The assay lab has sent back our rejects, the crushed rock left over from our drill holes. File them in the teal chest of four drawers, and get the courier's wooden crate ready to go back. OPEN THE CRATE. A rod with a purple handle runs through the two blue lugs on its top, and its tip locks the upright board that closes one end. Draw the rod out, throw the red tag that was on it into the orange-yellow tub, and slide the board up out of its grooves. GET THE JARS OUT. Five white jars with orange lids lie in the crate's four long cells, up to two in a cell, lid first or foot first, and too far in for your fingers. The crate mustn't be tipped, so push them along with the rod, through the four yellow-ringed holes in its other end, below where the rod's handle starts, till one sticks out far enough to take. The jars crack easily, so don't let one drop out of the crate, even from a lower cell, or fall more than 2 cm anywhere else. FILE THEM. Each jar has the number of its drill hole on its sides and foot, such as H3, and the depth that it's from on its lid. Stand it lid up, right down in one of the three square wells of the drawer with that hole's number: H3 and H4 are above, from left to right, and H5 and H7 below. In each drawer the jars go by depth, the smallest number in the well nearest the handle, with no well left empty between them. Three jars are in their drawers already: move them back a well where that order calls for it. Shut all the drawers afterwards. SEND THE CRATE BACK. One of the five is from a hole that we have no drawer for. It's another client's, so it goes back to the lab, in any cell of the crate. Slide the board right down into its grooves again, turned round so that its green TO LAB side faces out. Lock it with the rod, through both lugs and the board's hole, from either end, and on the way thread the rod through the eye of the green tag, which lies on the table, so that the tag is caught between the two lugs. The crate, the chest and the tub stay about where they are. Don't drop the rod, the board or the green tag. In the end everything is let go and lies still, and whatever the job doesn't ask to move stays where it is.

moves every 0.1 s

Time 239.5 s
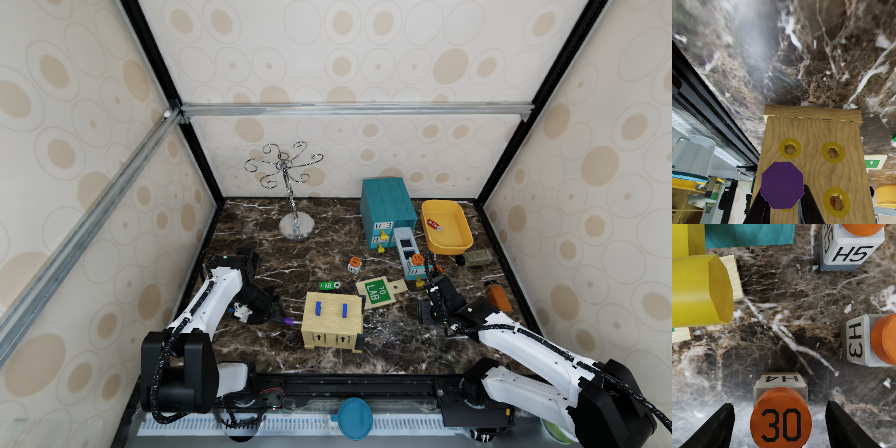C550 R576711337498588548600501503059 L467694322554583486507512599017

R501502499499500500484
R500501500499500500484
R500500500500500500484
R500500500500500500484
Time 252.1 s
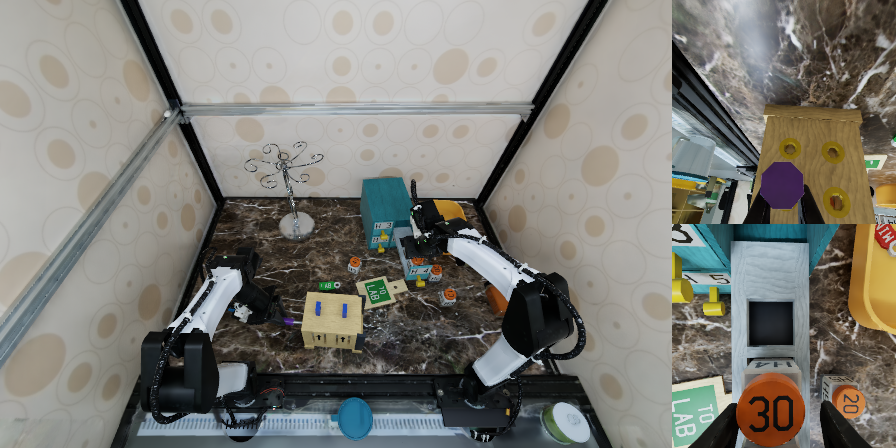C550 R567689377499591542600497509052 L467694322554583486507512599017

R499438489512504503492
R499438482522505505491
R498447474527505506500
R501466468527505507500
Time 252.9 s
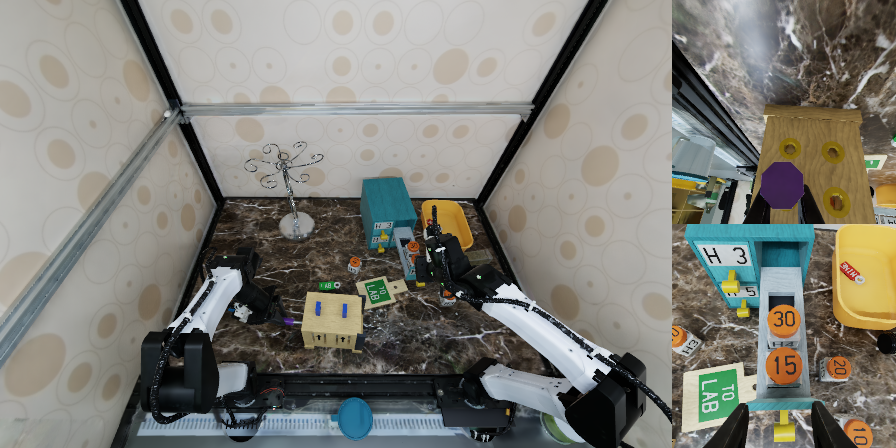C550 R567675358493569572600501509042 L467694322554583486507512599017

R504499489516503505500
R504508493510503503500
R502503498508502502500
R500499498508501503500
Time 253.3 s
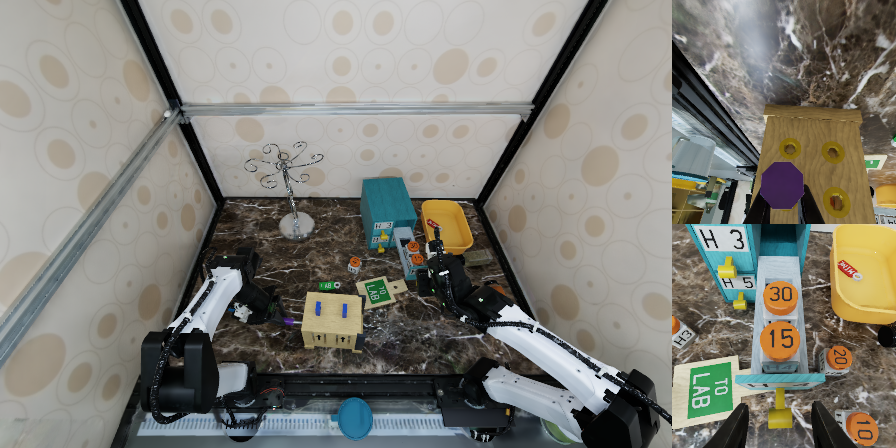C550 R568682354493565576600500509042 L467694322554583486507512599017

R500496499508501503500
R500498497507501503500
R500499497506501502500
R500497498506501502500
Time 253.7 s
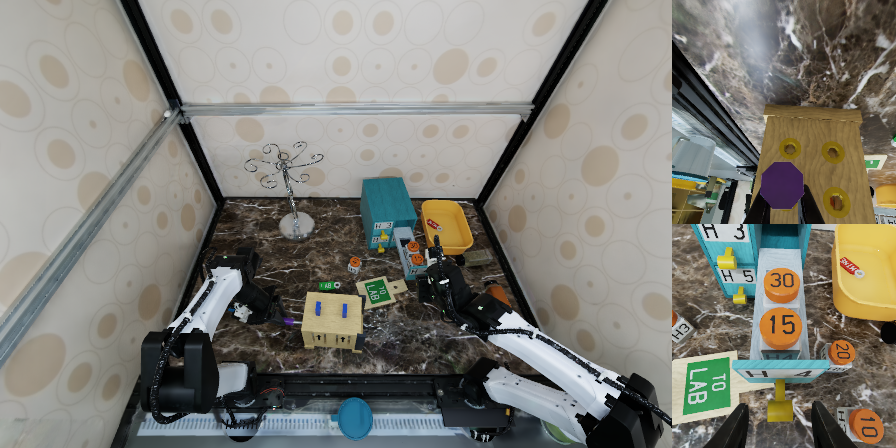C550 R568685352493564577599499510042 L467694322554583486507512599017

R501495499506501502500
R501495500506501503500
R500496499505501502500
R500496499505500502500
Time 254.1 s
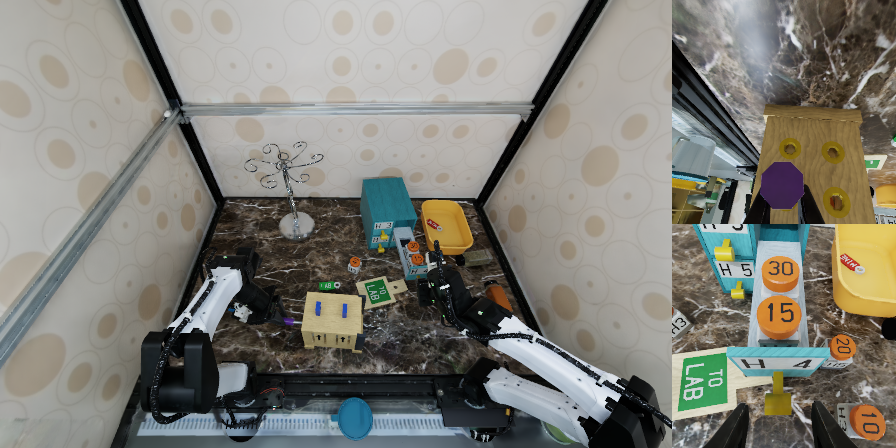C550 R569687350493563577599499511042 L467694322554583486507512599017

R499494500505500502500
R500491502505501503500
R499489503505501503500
R499489503505501503500
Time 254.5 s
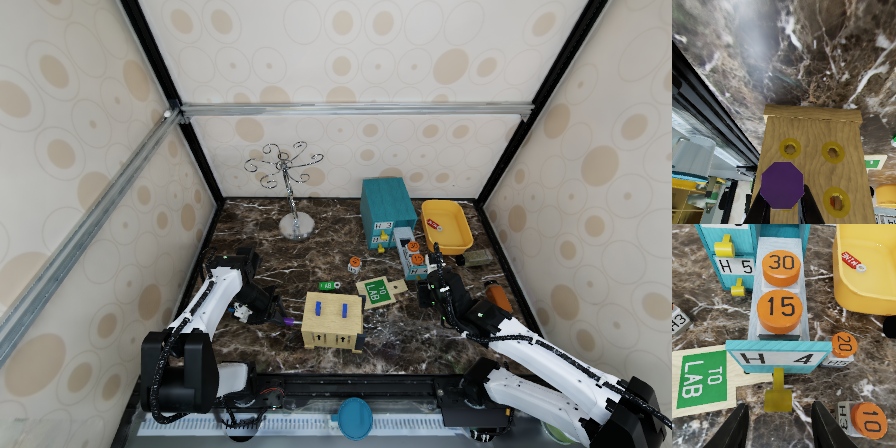C550 R569688350492563577599499511042 L467694322554583486507512599017

R499489503505501503500
R499489503505501502500
R499491502504501502500
R500495501
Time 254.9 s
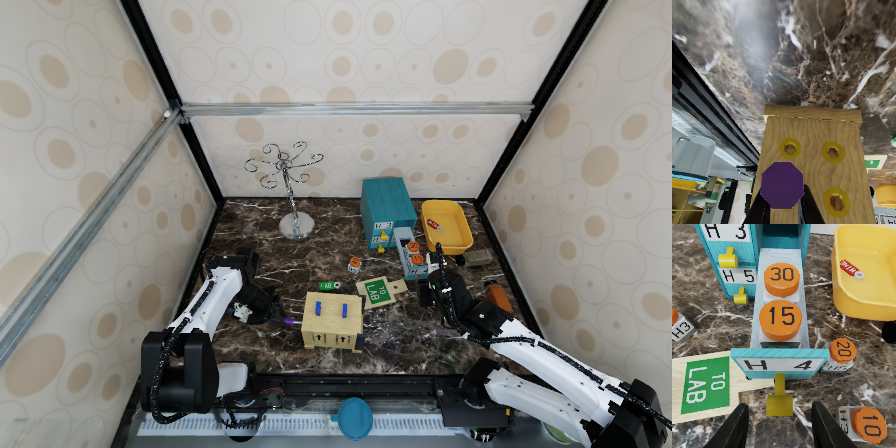C550 R569686350492561579599500511042 L467694322554583486507512599017

R500497501
hold
hold
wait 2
R495505511501498502500
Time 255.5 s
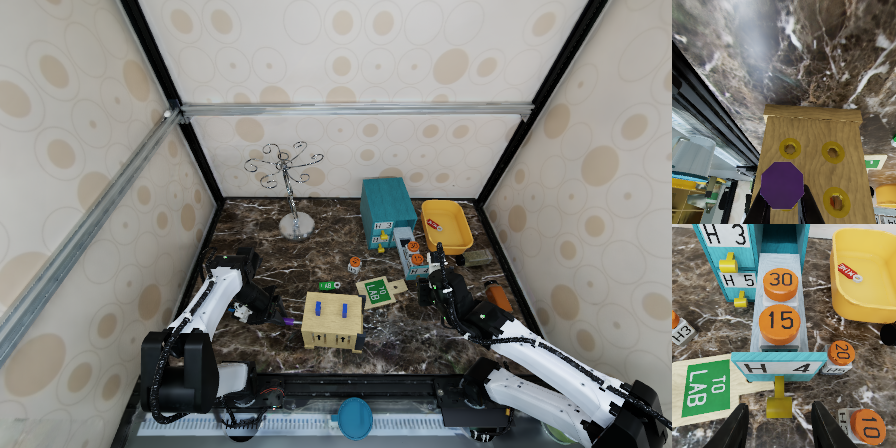C550 R568685351491559580599501510042 L467694322554583486507512599017

R489509522503496505500
R489513528502495504500
R490511530502495503500
R489499536503495503500
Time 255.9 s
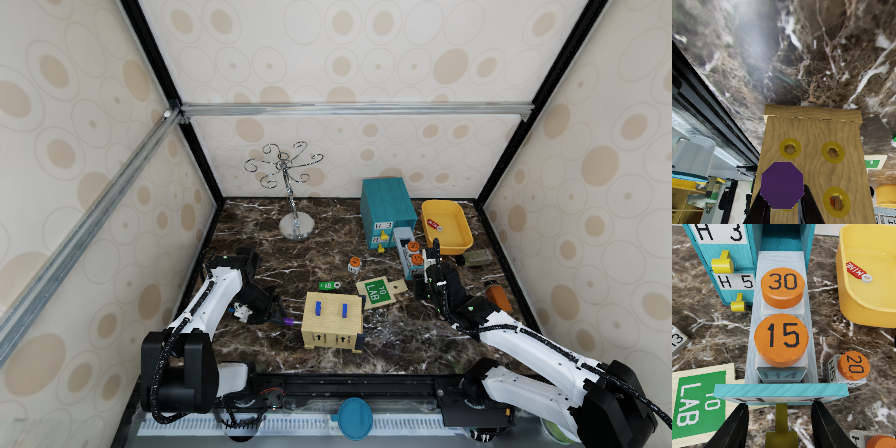C550 R567691358490560580599502511042 L467694322554583486507512599017

R488492543504495503500
R489487535504496503500
R488483540505496504500
R489485543505496503500
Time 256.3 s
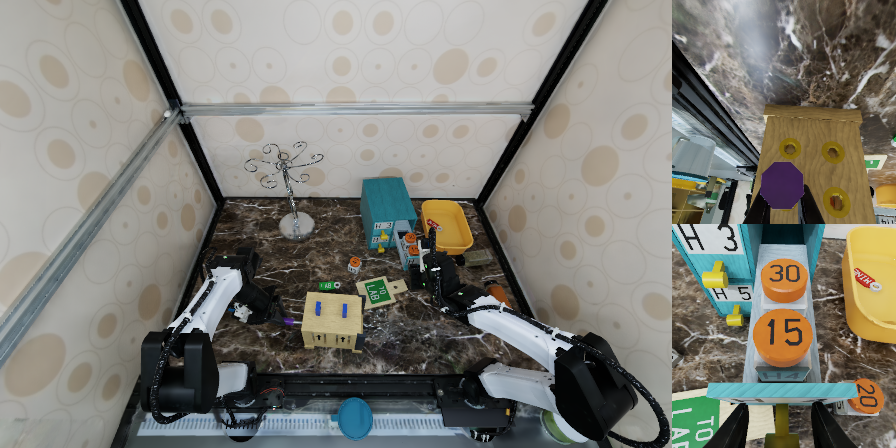C550 R566692368490560579599502511042 L467694322554583486507512599017

R491488538504497502500
R492489540503497502500
R493490542502497502500
R493491537502497502500
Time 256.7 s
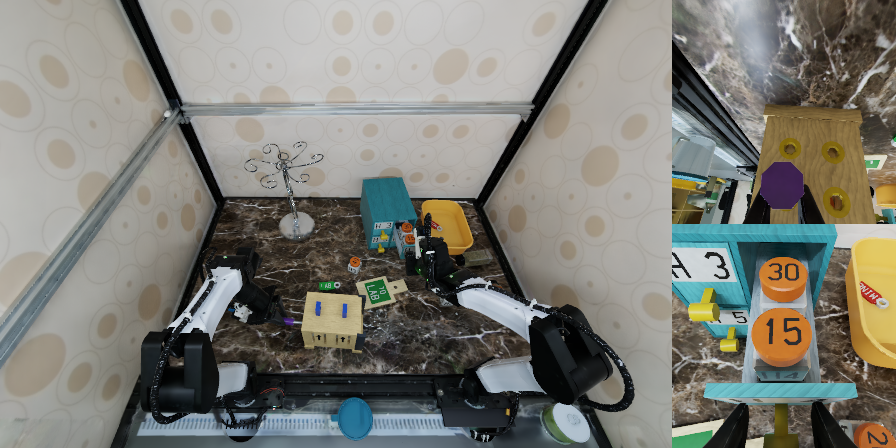C550 R565692379490561579599502511042 L467694322554583486507512599017

R494492540502497501500
R494494541502497501500
R494494537502497501500
R495495536502498501500
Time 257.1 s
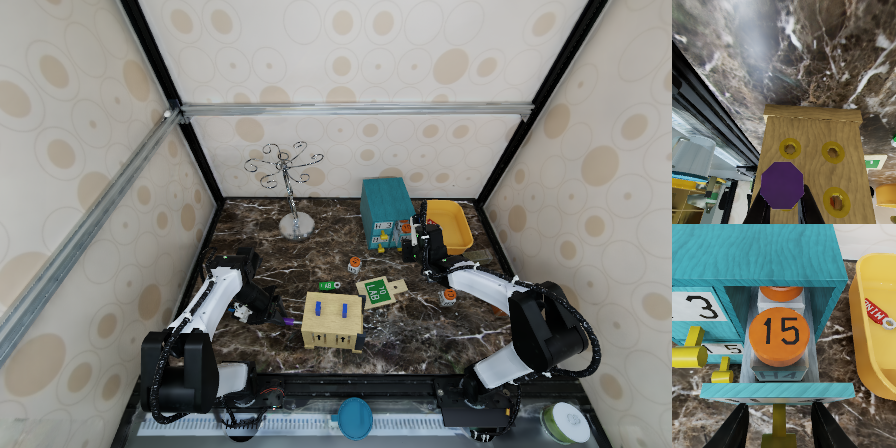C550 R564693389490561579599502511042 L467694322554583486507512599017

R495496532
R495496533
R496496526
R497497522500498501500
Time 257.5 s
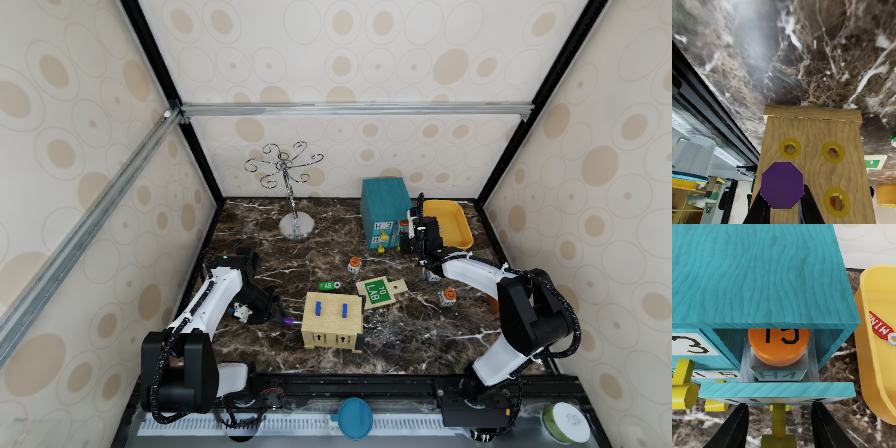C550 R564693396491560579599501511042 L467694322554583486507512599017

R498497520
R498498520
R498498516
R498499515
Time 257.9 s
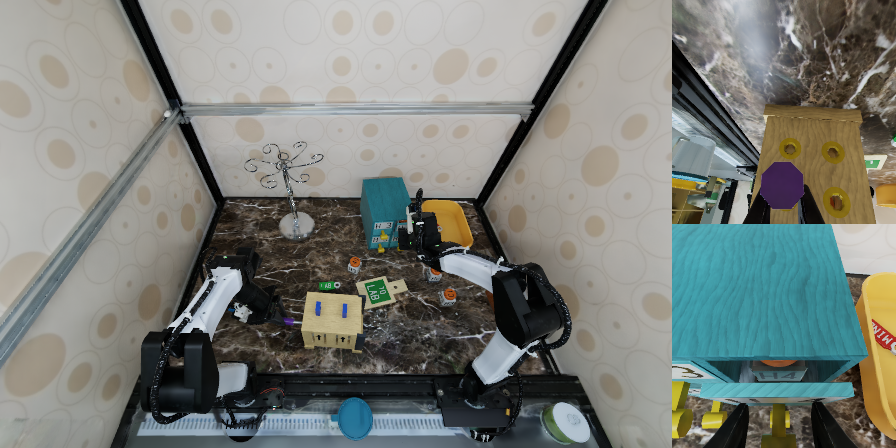C550 R563693401491560579599502511042 L467694322554583486507512599017

R497500515500499500500
R497500515
R497500515500500500500
R498500512
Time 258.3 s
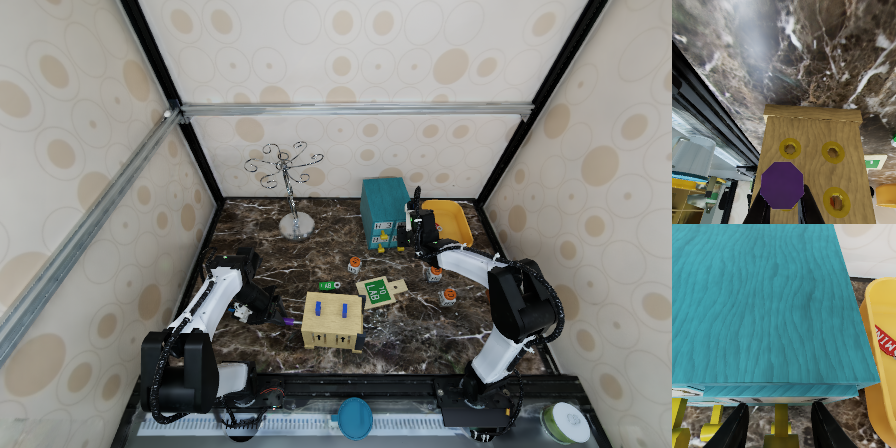C550 R562693403491560579599501510042 L467694322554583486507512599017

R499500509
R500500507
R500500506
R500500506
R500500506
